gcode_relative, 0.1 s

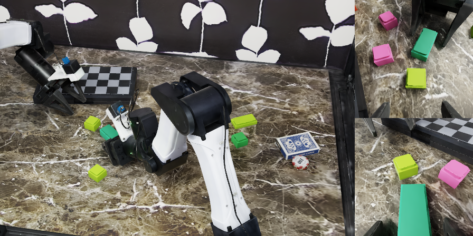R 334 36 12, 57 69 -45, 77 -64 0, 67. L 403 161 60, -21 -73 -65, -96 27 1, 57. Camera -565 -276 937, 73 12 -67, 16 -99 0

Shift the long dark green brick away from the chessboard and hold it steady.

T1 G91 G1 X-0.3 Y-0.4 Z-0.4 A-0.1 B0.1 C0.0 S68.1
T2 G91 G1 X0.0 Y0.0 Z0.0 A0.0 B0.0 C0.0 S55.8
